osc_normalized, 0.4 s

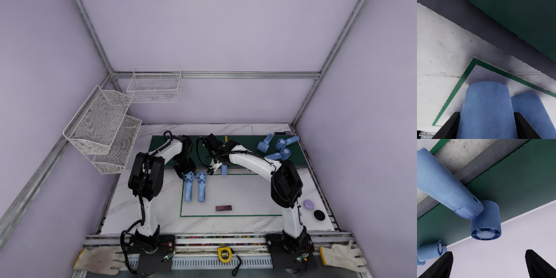R 398 -22 135, 60 -13 -79, 49 84 23, 81. L 309 159 49, -22 -21 -95, 52 -85 7, 53. Camera -118 64 894, 63 -1 -78, -1 -100 1

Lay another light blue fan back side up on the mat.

[0.000, 0.000, 0.000, 0.000, 0.000, 0.000, -0.79, -0.002, -0.001, 0.003, 0.000, 0.000, 0.000, 0.16]
